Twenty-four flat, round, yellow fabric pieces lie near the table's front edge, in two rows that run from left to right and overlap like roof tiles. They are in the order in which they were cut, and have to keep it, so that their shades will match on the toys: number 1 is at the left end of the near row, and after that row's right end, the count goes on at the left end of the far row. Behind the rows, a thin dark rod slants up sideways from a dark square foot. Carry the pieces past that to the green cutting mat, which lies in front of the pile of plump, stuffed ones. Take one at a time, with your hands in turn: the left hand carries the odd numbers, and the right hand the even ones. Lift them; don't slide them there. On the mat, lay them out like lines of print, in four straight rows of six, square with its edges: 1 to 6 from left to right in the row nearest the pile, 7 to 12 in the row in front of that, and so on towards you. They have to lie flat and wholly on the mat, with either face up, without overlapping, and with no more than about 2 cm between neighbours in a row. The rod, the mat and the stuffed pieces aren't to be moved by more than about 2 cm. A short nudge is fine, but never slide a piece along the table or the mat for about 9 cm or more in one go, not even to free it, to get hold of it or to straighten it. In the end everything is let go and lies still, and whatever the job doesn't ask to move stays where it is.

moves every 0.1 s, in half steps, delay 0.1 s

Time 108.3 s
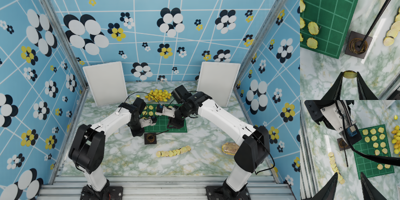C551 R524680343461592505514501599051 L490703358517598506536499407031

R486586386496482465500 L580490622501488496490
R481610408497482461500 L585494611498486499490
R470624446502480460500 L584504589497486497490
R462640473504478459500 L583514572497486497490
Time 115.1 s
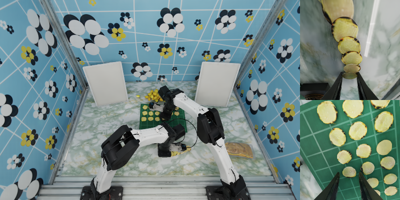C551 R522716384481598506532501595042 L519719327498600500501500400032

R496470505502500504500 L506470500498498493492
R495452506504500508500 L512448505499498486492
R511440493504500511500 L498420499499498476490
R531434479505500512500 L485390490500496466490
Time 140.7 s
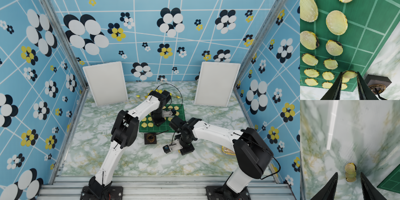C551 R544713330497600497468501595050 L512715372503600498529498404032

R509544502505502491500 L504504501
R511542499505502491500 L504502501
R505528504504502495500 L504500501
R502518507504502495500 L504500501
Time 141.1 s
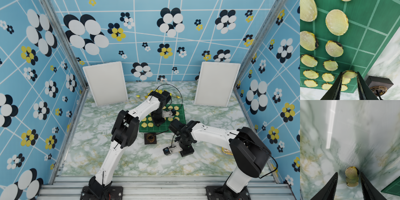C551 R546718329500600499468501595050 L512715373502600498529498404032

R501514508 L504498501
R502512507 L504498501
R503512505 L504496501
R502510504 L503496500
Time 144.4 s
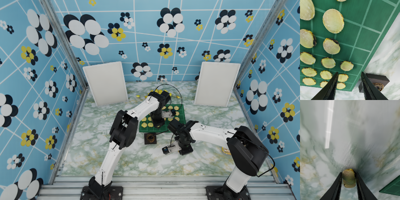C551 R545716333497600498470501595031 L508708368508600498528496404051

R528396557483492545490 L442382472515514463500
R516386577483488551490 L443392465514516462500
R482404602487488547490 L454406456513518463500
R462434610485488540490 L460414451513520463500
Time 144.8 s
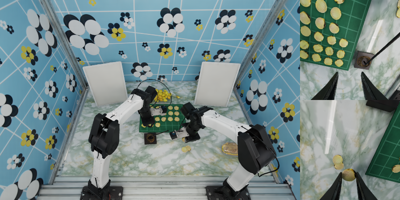C551 R550702349478597497473497596031 L498694362521598502525496403051

R437478606485494524490 L476428445510518469500
R418500603487502515490 L487438444509518474500
R398516584493512499490 L510454448508516481500
R384526567498520487490 L522470446506516487500
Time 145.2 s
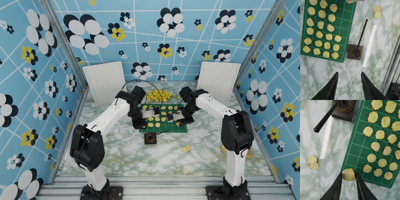C551 R539704371471595494474498596031 L493685353532595504520497402051

R393532528498526477490 L538486451504514493500
R413534507499530470490 L550496453504514495500
R463532495499528473490 L555502463504510498500
R497528497500522482490 L553508471504506501500
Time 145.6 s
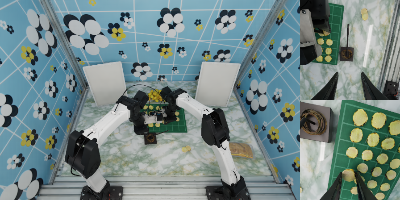C551 R521712373481598496481500598031 L499685343533594500511496401051

R517520499500514487490 L547506485505502504500
R520518504501510493490 L541508492505500504500
R511506509503506497490 L524508502505498504500
R506500508 L514506512504496501500
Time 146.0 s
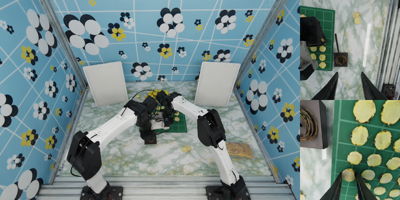C551 R522716372487599496486502599031 L506686339531595499508496400051

R504492508 L507504516504496501500
R505492507 L506502515
R505492504 L504502514
R505492504 L504502514
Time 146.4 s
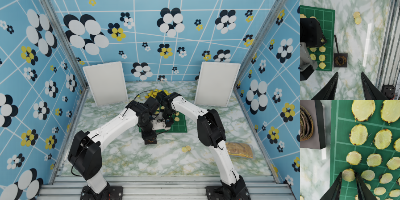C551 R522716372487599497486501599031 L506687339530595500509497400051

R505494504 L505500512
R503494503 L505498510
R502494501 L504494508
R500494500 L503492505
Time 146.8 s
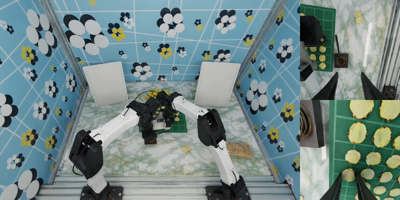C551 R523716373487599497487501599031 L506687340530595501510498400051

R497494500 L502494504
R497494500
R498494499
R497494500
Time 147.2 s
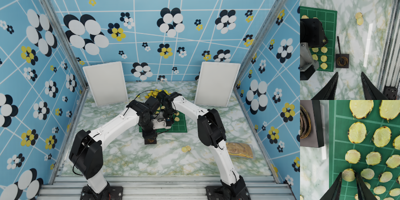C551 R523716372487599497487501599031 L507687341530595501510498400051

R497494500
R498494499
R497494500
R497494500
R497494500
R499494502
R499494502
R499494502
R499496502
hold
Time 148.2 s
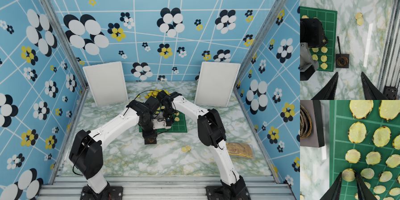C551 R523716373487599497487501599031 L507687341530595501510498400051

hold
R499496502502500501514 L509510486500494500500
R497496500502500501510 L519518471500488500500
R499490502502500501507 L532532456500482500500
R497486503 L541538445500476500500
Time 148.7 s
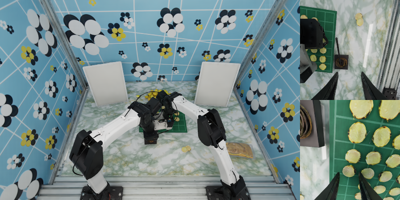C551 R523716373487599497487501599041 L509690337529596501512497401051

R495468506500500506500 L553534453503470500500
R494454508500500506500 L562532464504468501500
R519446508499500510500 L579538478505466504500
R550446509495498512500 L587554487501466508500
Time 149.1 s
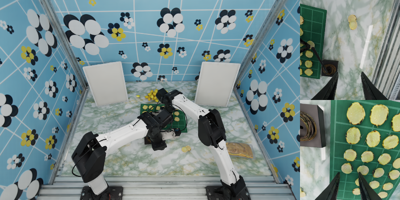C551 R521710374484599499487499599041 L519695328527596504521498402051

R603450508494500510510 L601564504498468514500
R637454505494500510510 L611556518500470513500
R664468495494500508506 L615546529500472513500
R671476487495500506500 L606544527497476519500
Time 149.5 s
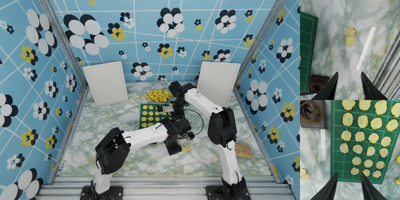C551 R542701378478598499493499600051 L539705329521598505532498405051

R671488474496500502500 L578550522495480522500
R669496464496500499500 L554558514492482525500
R654504444497498497500 L507560498491488526500
R640508433498498496500 L481556492491492526500
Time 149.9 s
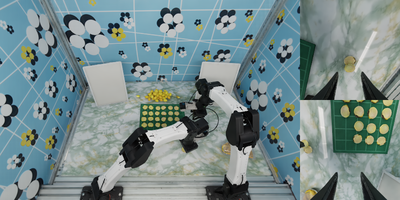C551 R572697375478598500500500600051 L555713334515599505539498408051

R608512431498496496500 L466546484492494522500
R580510445500496494500 L473536488496496517500
R544514469501494496500 L482524493498498512500
R520516483500494494500 L484520494499498510500
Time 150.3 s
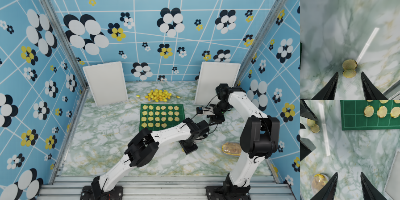C551 R588696365479598500504501600051 L552717333508600502541498409051

R506516492500494497500 L485518493499498510500
R504516495498496496500 L485516493498500509500
R504516493 L485516493498500509500
R504514493 L487516494498500509500
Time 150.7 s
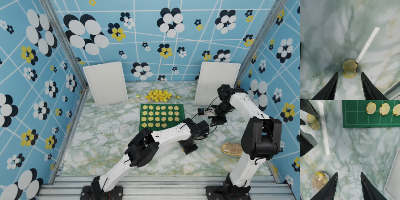C551 R588697365480598501503500600051 L552717333508600502541498409051

R502512494 L487516494499500507500
R501506498 L491512495500500506500
R500504500 L493506496
R498504499 L494504498
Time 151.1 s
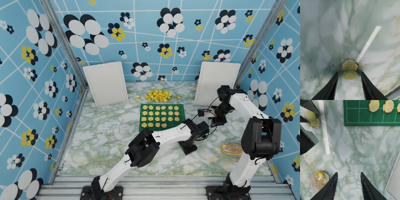C551 R589698365481598500502500600051 L551719333506600502541500409051

R498504499 L494504498
R498504499 L494504498
L494504498
L494504498
L494504498
L495504496
L494504498
L494504498
L496504499
L494504498
R518502491499502507500 L497502497499500502472
R538502483500504513500 L497500497499500502472
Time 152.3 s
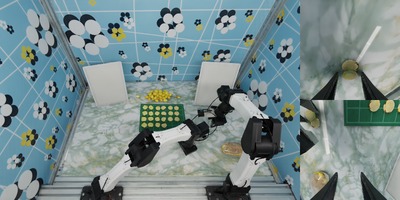C551 R589698364481598500501501600051 L551719333506600502541500409039

R554502467500504518500 L498496499500500500485
R566494459502506523500 L500492500500500500494
R558484444506500526500 L503472503501500496494
R547476435509496526500 L507450504503500490494
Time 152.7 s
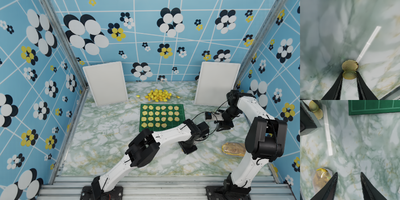C551 R600701358474596498506504600051 L551719333506600502542500409031

R529476422508492525500 L509420518507494485504
R513480417506490524500 L510390529510490479500
R482486416504486519500 L506368558512486473500
R462492418504484514500 L508354580517486467500
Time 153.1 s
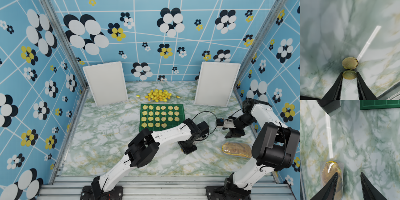C551 R606701345465594499504503600051 L550714333506600502543500410031

R426496432503484505500 L491368610517492467500
R402502449504486498500 L472388623516498469500
R373512471506492490500 L460416628513510472500
R364520487506502484500 L457430629513520472500
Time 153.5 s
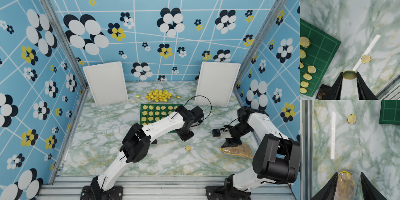C551 R590702334465593494491503600051 L545704351514599508550500414031

R360528502507512477500 L468440619515532470500
R361532516507522470500 L477448611517538467500
R376534526509528468500 L490466589516544469500
R392538535510534467500 L500482571513548472500
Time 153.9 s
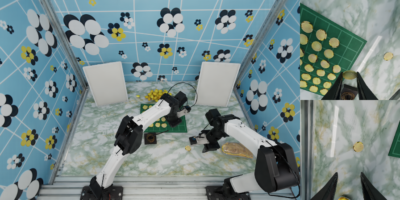C551 R564708330478597493483503598051 L534702368523597508542498409031

R428538542510536467500 L511504546511556475500
R453530549513534469500 L520522530508560478500
R478514544514528480500 L527534512507560482500
R492502535512520489500 L527540502507558485500
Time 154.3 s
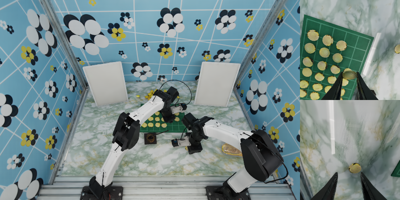C551 R555715333494600495494505600051 L532707373529596503521496402031

R499494526510514495500 L524534499506542487500
R496490523508510499500 L518530500506528490500
R498506514507508498500 L517522504505518491500
R501522508505506494500 L516514509505512491500
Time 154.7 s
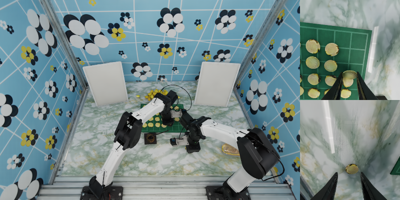C551 R556715334497600497499502600051 L533714371529596498507496400031

R503530503505504491500 L517504511505508491500
R507534495502502491500 L515498510505508491500
R508524494501502493500 L516494509505506491500
R506514500 L516494509505506491500
